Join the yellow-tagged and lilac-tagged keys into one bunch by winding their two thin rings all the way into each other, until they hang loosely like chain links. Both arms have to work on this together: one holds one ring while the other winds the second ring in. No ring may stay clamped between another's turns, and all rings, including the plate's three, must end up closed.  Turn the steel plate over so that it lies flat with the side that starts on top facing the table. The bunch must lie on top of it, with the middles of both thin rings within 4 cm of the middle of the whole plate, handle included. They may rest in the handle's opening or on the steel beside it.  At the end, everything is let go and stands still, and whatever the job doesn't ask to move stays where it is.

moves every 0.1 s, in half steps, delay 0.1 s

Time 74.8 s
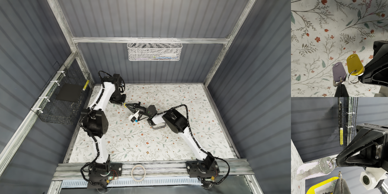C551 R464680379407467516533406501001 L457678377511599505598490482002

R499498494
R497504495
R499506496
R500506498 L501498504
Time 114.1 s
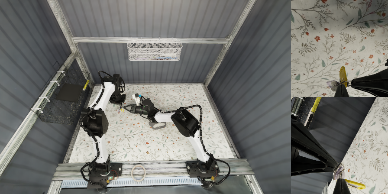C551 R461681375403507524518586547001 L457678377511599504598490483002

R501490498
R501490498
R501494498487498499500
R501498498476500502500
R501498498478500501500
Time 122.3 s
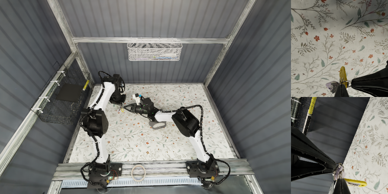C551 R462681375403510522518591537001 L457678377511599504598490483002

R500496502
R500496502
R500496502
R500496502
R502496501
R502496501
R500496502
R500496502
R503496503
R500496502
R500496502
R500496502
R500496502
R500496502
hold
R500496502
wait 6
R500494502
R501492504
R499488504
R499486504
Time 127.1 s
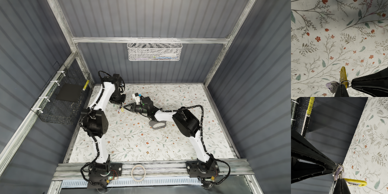C551 R461681375403512522519592535001 L457678377511599505598490483002

R500488500
R500488500
R500488500
R498490500
R498494500
hold
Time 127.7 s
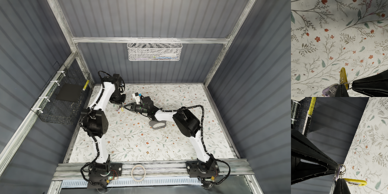C551 R461680375403511522519592535001 L457678377511599505598490483002

hold
R500496502
R500496502
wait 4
R498504500 L500502500500500500514
R500510498 L500502500500500500507
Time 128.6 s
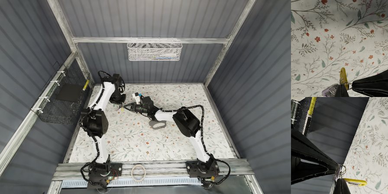C551 R461680375403511522519592535001 L457678377511599505598490483003

R500510500 L498496499
R500512500 L494490500
R500512500 L494486500
R500516500 L493484498
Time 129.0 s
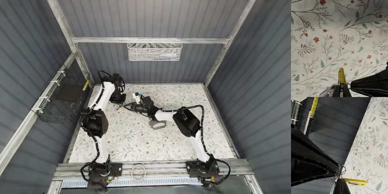C551 R462679376403510522518592536001 L458677377512599506598489482007

R500522498 L493488496
R500528498494500493500 L493490496
R501532498494500491500 L493494496
R501534498492500492500 L493500496
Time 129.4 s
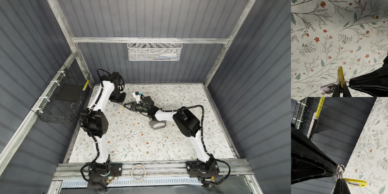C551 R461677376403506522515591539001 L458673377513599507598489482007

R501532498492500492500 L491508496495500505500
R501532498494500491500 L491510498495500505500
R500528498494500493500 L491510498497500505500
R500524498497500495500 L492510500
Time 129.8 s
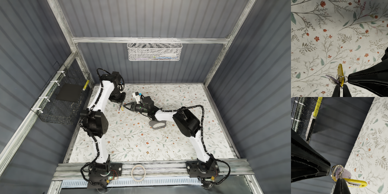C551 R462678376403508522516591537001 L458673377513599507598488482007

R500518498 L492508500
R500514498 L492508500
R500510498 L492508500
R498508499 L494508500
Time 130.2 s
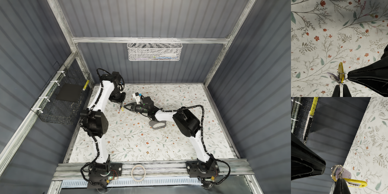C551 R462680376403510522518591536001 L458673377513599506598488482007

R498508499 L494504501
R498506500 L496502499
hold
hold
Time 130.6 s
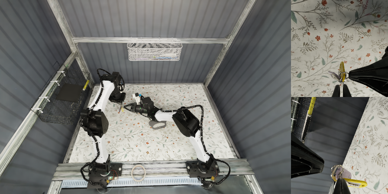C551 R462681375403511522519591536001 L457674377512599506598490482007

R500494500
R500494500
R500496500
R500494500
R500496500
R500496500
R500496500
R500496500
R500496500
R500496500
R500496500
R500498500516498498500
R500498502532496496500
R500500502544494493500
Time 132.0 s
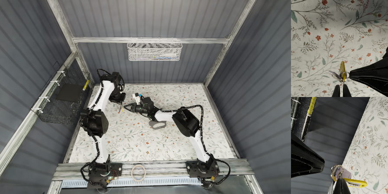C551 R462681375403510522519590539001 L457674377511599506598490482007

R500502502551494491500
R501506504555494490500
R501508504557492490500
R501510504557492490500
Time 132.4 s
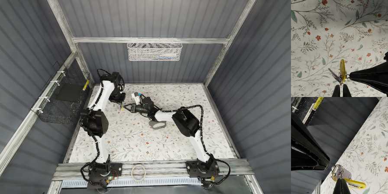C551 R461680375403509522521577560001 L457674377511599506598490482007

R501508506557492490500
R502504508558492492500
R502500508558492492500
R502498510558492492500
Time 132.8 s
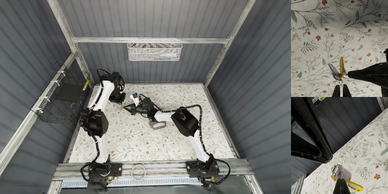C551 R461682375402508520521560577001 L457674377511599506598490482007

R502496510560492491500
R503494514560492493500
R504492516560492493500
R504492516560492493500
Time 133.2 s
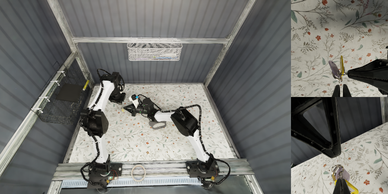C551 R461683374402508518519532593001 L457674377511599506598490482007

R503492514560494491500
R501494514558494492500
R501494514558492492500
R501496514558492492500
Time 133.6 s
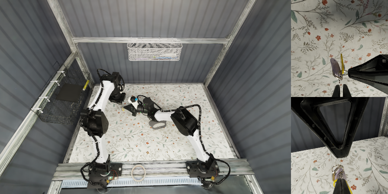C551 R461682375402507516517504599001 L457674377511599506598490482007

R503498514557492490500
R505502513555494490500
R503502514555494488500
R503504514553492489500
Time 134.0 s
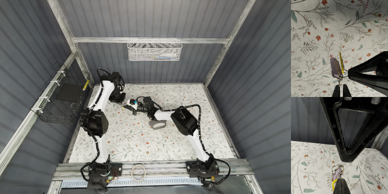C551 R461681376401505515513475596001 L457674377511599506598490482007

R503504514553492489500
R505506511552492487500
R505508511552494487500
R503508512552494487500
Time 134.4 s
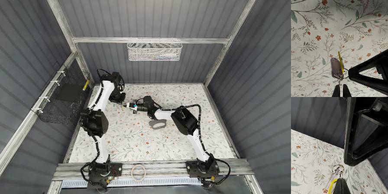C551 R461680376401506513508448585001 L457674377511599506598490482007

R503504512552494487500
R503504512552494487500
R505506511552494487500
R505504511552492487500
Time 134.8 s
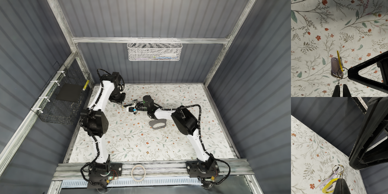C551 R461680376401507512503426568001 L457674377511599506598490482007

R505500511552492487500
R505500511552492487500
R505500511552494487500
R506500509552494487500
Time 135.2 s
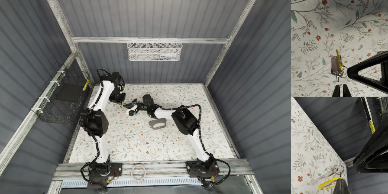C551 R461681377401509510496411545001 L457674377511599506598490482007

R506496509553492489500
R504490509553492489500
R504486509553492491500
R504486509553494491500
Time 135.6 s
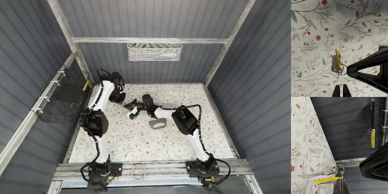C551 R461682377401512510490402519001 L457674377511599506598490482007

R506486507553494489500
R506486509537494493500
R506482509523496494500
R506476509510498498500
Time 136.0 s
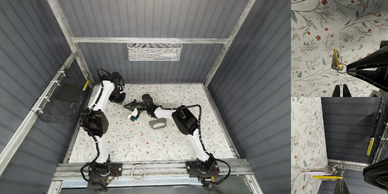C551 R461683377401514509486401495001 L457674377511599506598490482007

R506478509
R506478509
R506476509
R506476507
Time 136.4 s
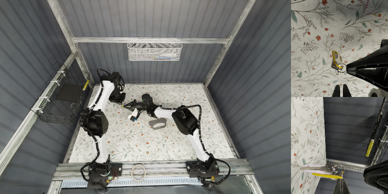C551 R461683377402515509484402491001 L457674377511599506598490482007

R505480503
R501482498
R499480496
R500482498
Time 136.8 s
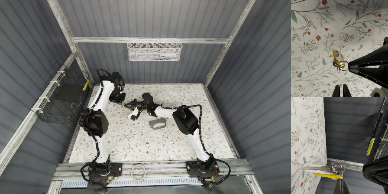C551 R462682378402516509484402492001 L457674377511599506598490482007

R498488499
R498496499
hold
hold
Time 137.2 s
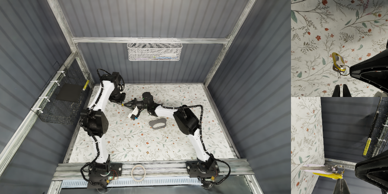C551 R462680378401514509485402491001 L457674377511599506598490482007

hold
hold
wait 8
L500504502508500498500
L499508502518498498500
